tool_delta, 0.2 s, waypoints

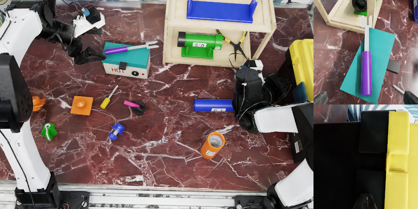R 395 712 386, 87 14 48, 13 -99 6, 0. L -167 679 499, 75 64 15, 20 0 -98, 93. Camera 822, 1 91 41, 100 -1 0

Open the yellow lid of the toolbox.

R499509501498501506500
